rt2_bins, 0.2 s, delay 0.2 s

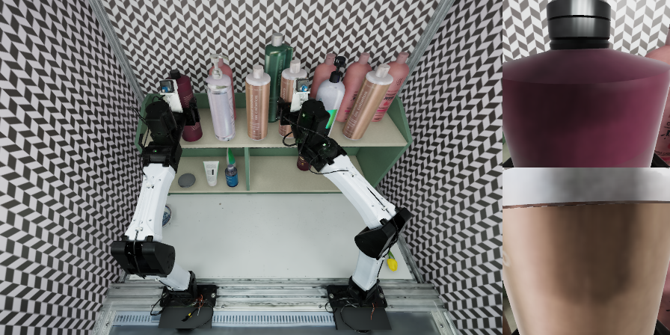R 495 -61 512, 99 9 6, 9 -100 3, 73. L 492 299 511, 100 0 5, 0 -100 0, 77. Camera -110 65 899, 63 1 -78, 0 -100 -1

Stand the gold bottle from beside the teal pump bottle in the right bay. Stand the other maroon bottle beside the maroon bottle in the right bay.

0 128 128 128 128 129 128 166 128 128 128 128 128 128 157
